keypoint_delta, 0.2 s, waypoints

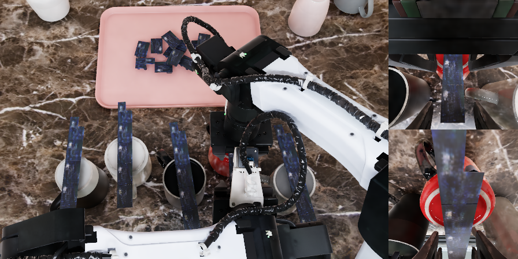R 88 682 231, 0 99 -17, 100 0 1, 47. L 90 687 169, -1 70 72, 100 0 2, 49. Camera 787, 2 93 38, 100 -2 0

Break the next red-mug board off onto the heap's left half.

R500500500548501500453501500 L499500500452500499551500501
